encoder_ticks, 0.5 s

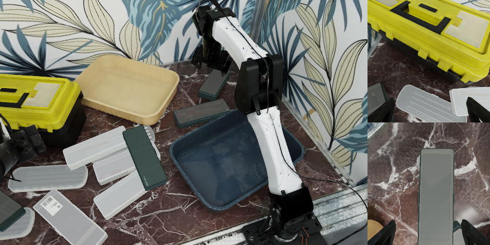R joints 2 145 147 -76 12 41, 545 -312 100, 26 -18 -95, -65 -76 -3, 86. L joints -9 62 43 -19 -12 -15, 338 285 176, 79 9 -61, 16 -98 7, 95. Camera -134 10 704, 61 -20 -77, -30 -95 1
2075,3701,3725,1180,2182,2519,86,1948,2758,2540,1836,1908,1878,95

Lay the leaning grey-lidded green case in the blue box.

2072,3715,3742,1141,2181,2526,86,1948,2758,2540,1836,1908,1878,95
